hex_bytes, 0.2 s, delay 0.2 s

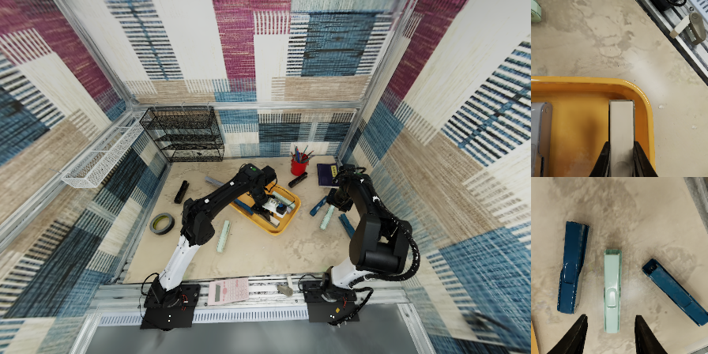R 319 686 375, 9 99 13, 82 0 -57, 43. L 10 672 316, 35 86 -37, -60 -9 -80, 19. Camera 794, -1 78 63, 100 1 0

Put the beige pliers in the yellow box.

7F77FC89F7FC7F180087B7B37F588E81380180DFFF
